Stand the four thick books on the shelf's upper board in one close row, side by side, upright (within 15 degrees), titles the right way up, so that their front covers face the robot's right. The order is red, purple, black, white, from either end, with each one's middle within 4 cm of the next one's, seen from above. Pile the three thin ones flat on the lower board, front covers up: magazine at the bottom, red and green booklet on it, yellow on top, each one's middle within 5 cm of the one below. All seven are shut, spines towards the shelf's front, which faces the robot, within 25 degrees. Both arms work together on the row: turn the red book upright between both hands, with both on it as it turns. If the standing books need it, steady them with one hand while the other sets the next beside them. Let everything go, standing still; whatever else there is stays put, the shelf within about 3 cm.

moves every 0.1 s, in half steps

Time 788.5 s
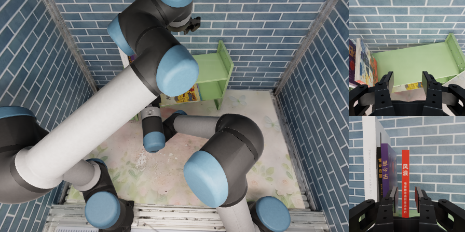C556 R467649401484483597599499516026 L500599401502576565600500498042

R492508535
R492508530
R494508529
R494506526
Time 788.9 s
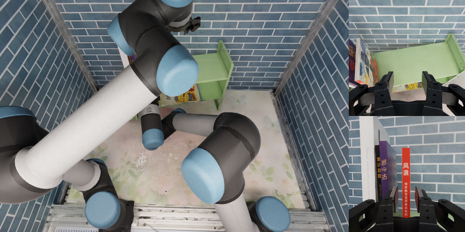C556 R466649404484483597599500516026 L500599401502576565600500498042

R494506526
R496506525
R495506524
R497506523
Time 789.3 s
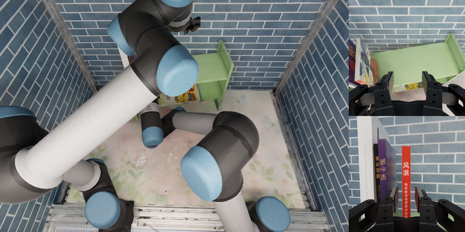C556 R466649407484483597599500516026 L500599401502576565600500498042

R496506521
R497506518
R497506518
R498506517
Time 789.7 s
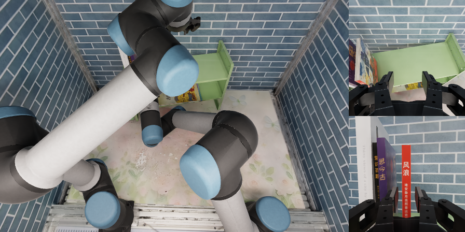C556 R465649409484483597599500516026 L500599401502576565600500498042

R497506515
R497506515
R497506515
R497506515
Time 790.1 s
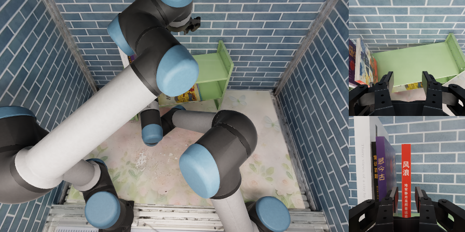C556 R465649410484483597599500516026 L500599401502576565600500498042

R497506515
R497506515
R497506515
R497506515
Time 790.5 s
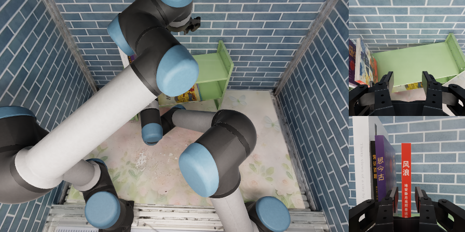C556 R465650411484483597599500516026 L500599401502576565600500498042

R497506515
R496506514
R498506513
R499506510
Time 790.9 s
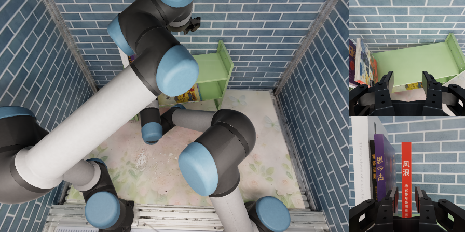C556 R465650412484483597599500516026 L500599401502576565600500498042

R498506508
R500506507
R500506507
R500506507
R499504505
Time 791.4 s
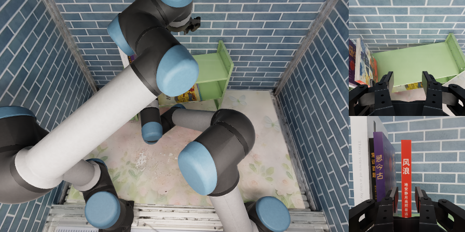C556 R465650412484483597599500516026 L500599401502576565600500498042

hold
hold
hold
hold
hold
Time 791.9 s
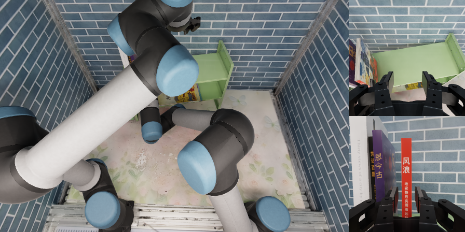C556 R464651413484483597599500516026 L500599401502576565600500498042

R501498497500500500474
R501498497500500500474
R501498497500500500474
hold
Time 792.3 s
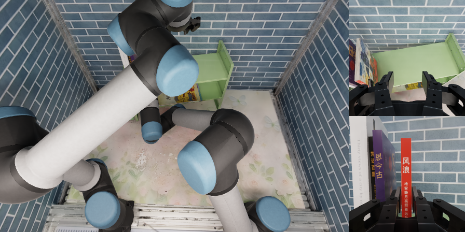C556 R464651413484483597599500516014 L500599401502576565600500498042

R501498497500500500485
R501498497500500500487
R501498497500500500487
R502498499500500500487
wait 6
R500496500
R498494501
R493494500
R486494499
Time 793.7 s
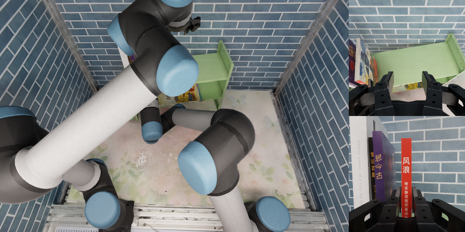C556 R465650413484483597599500516013 L500599401502576565600500498042

R486498499
R487504498
R490506499
R491508501
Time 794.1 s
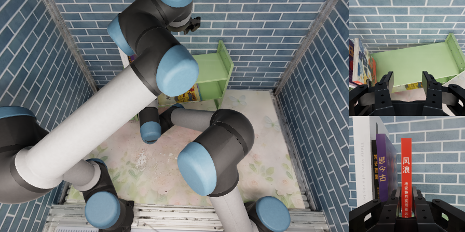C556 R463650412484483597599500516013 L500599401502576565600500498042

R494508501
R495508503
R498506504500500500514
R499506503
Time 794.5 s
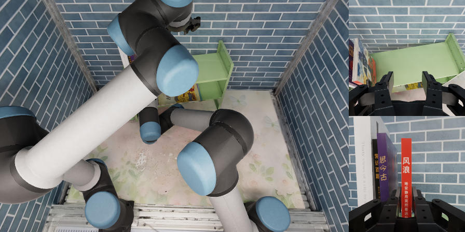C556 R463650412484483597599500516013 L500599401502576565600500498042

R502506503500500500508
R504506502500500500508
R506506503500500500508
R506506503
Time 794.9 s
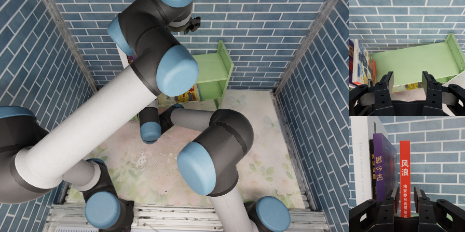C556 R463650412485483597599500516022 L500599401502576565600500498042

R508502493
R509498483499500498505
R508492474
R509490467
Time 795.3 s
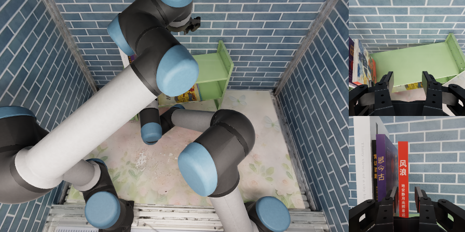C556 R464650411484483597599500516026 L500599401502576565600500498042

R507488468
R507490468
R506490471
R506490474
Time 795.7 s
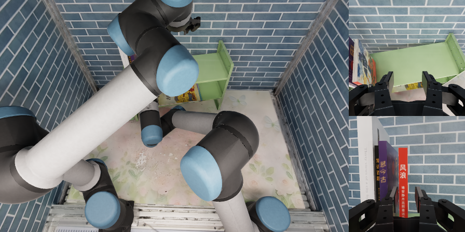C556 R465648408484483597599500516026 L500599401502576565600500498042

R504492475
R505492476
R504492479
R504494479
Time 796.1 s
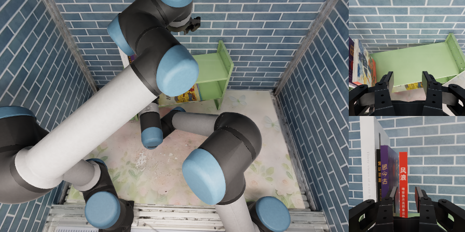C556 R465647405484483597599500516026 L500599401502576565600500498042

R503494482
R504494484
R503496485
R504496486
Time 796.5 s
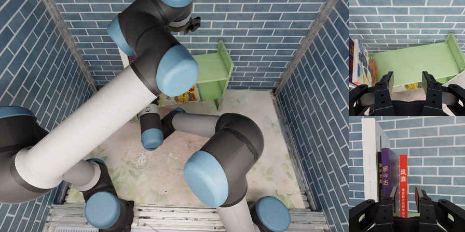C556 R466646403484483597599500516026 L500599401502576565600500498042

R502496487
R503498489
R503498489
R503498489
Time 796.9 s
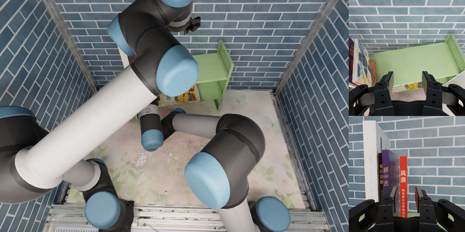C556 R466646402484483597599500516026 L500599401502576565600500498042

R501498490
R501498490
R501498490
R501498490
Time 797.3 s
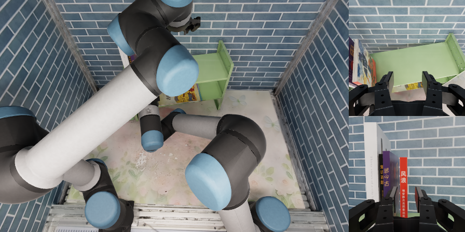C556 R466645401484483597599500516026 L500599401502576565600500498042

R501498490
R503498489
R503498489
R502498492
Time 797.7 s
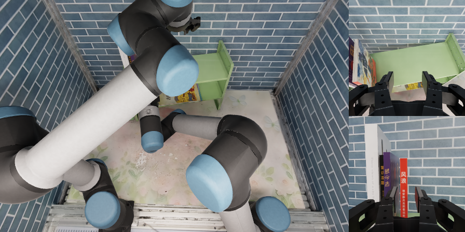C556 R466645400484483597599500516026 L500599401502576565600500498042

R501498495
R502500496
hold
hold
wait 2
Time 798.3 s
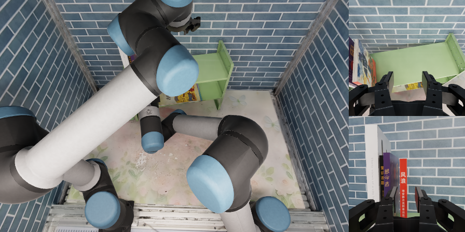C556 R467645399484483597599500516026 L500599401502576565600500498042

hold
hold
hold
hold
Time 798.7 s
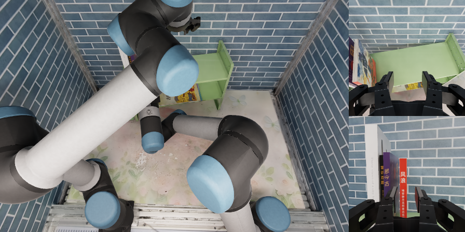C556 R467645399484483597599500516026 L500599401502576565600500498042

hold
hold
hold
hold
